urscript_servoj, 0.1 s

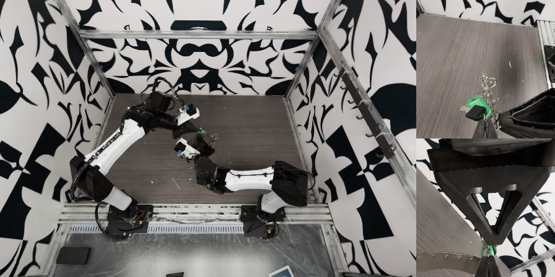R joints 71 83 42 44 64 -54, 252 -7 264, 99 13 1, 8 -61 79, 1. L joints -30 87 85 -44 40 34, 279 12 283, 10 -82 -56, -99 -15 3, 2. Camera -189 -33 964, 53 -2 -85, 0 -100 2
servoj([1.2479, 1.4538, 0.7295, 0.7724, 1.1257, -0.9467]) # right
rq_move(251) # right
servoj([-0.5183, 1.5186, 1.4912, -0.7738, 0.7012, 0.5878]) # left
rq_move(250) # left

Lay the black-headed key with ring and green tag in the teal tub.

servoj([1.2466, 1.4630, 0.7274, 0.7946, 1.0953, -1.2318]) # right
rq_move(255) # right
servoj([-0.5709, 1.6236, 1.7105, -1.0672, 0.5167, 0.6671]) # left
rq_move(255) # left
